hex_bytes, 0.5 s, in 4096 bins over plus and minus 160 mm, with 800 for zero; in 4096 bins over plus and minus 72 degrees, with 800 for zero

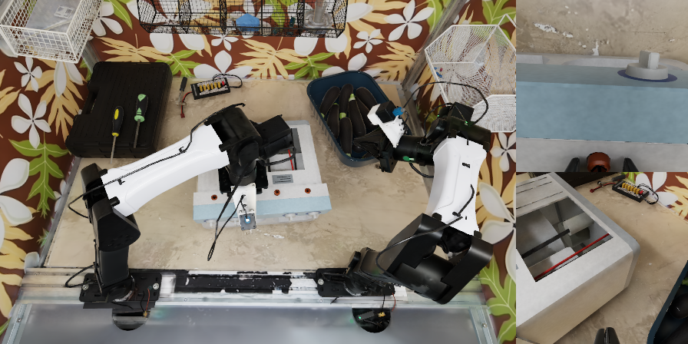R 250 585 398, -72 50 47, 55 1 83, 0. L -24 644 295, 2 100 2, -99 2 -13, 27. Camera 834, 1 88 48, 100 -1 0

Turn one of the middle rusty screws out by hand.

800800800800800800FFF8037FB803800800800EE3
